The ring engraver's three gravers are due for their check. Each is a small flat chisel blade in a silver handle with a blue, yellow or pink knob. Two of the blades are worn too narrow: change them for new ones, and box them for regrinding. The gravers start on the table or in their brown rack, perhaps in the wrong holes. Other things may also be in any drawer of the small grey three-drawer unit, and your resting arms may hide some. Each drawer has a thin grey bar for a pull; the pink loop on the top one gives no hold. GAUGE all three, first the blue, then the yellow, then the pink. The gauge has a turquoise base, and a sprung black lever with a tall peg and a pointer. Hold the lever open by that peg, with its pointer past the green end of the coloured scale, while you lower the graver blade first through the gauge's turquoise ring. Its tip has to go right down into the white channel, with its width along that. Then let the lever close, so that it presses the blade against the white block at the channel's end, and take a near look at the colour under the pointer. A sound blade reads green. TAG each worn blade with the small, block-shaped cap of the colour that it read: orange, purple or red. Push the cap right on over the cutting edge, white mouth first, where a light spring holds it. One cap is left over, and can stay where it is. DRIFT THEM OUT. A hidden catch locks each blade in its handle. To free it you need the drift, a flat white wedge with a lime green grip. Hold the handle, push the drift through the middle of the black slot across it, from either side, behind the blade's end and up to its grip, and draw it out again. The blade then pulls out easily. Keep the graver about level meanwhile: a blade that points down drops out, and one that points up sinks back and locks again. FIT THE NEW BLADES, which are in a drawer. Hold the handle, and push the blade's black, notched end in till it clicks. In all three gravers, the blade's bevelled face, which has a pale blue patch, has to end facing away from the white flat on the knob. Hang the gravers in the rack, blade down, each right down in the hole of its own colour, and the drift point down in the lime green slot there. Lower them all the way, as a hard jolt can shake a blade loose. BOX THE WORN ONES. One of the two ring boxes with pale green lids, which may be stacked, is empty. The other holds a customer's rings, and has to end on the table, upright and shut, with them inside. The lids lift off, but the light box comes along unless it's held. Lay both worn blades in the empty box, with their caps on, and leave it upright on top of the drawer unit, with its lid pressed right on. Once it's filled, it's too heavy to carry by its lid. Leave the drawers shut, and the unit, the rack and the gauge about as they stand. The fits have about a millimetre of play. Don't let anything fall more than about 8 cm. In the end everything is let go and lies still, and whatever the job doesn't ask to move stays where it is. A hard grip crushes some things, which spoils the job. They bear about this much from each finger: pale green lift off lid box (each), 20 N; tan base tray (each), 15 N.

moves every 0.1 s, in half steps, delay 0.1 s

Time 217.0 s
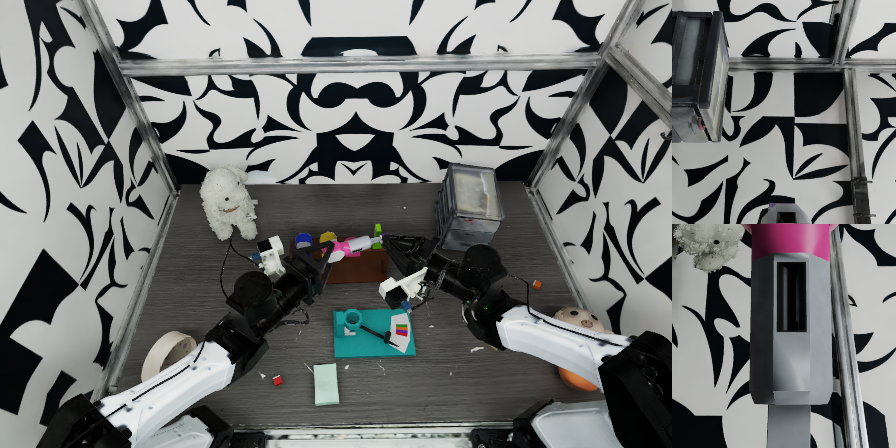C551 R527658364418500557502400502022 L501655357565499576502400498040

R513496513500510500506 L496502502
R519496515500512500500 L496504502
R519496512502512501500 L496504502
R530496501502510501500 L497504500
R540500491502508501500 L497504500
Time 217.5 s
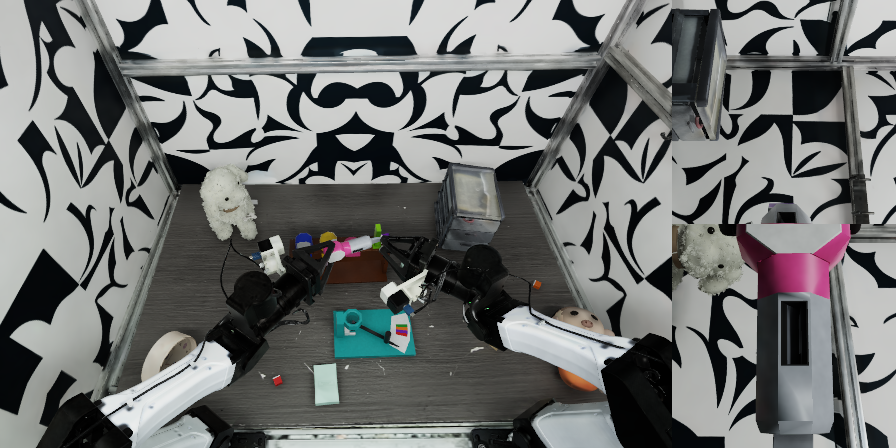C551 R526657362416500554501400502033 L501655357565499576502400497040

R558506497500508500500 L497504500
R568514507498508499500 L497504500
R556518516497510498500
R541522516497508498500
R523520510497506498500
